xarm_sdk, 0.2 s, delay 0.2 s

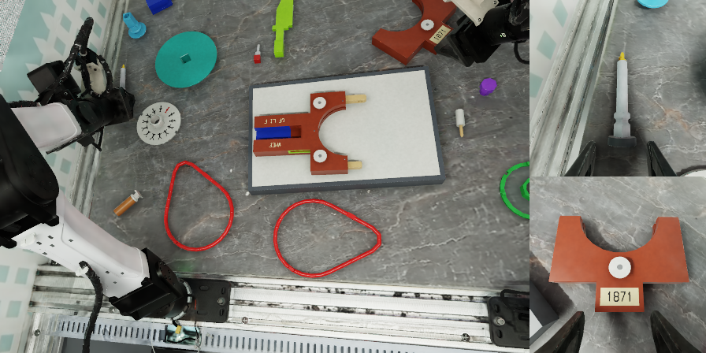R 492 -182 43, 43 49 -76, 77 -64 1, 62. L 395 491 19, 62 12 -77, 19 -98 0, 43. Camera -1 3 712, 31 21 -93, 7 -98 -20
right.set_servo_cartesian([492.2, -182.3, 43.0, 178.9, -40.7, 50.9])
right.set_gripper_position(564)
left.set_servo_cartesian([395.0, 491.0, 19.1, -179.8, -39.4, 10.8])
left.set_gripper_position(390)

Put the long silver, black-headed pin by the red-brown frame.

right.set_servo_cartesian([492.1, -182.3, 42.9, 178.9, -40.6, 50.9])
left.set_servo_cartesian([403.6, 492.5, 16.2, -179.6, -40.0, 10.5])
left.set_gripper_position(385)
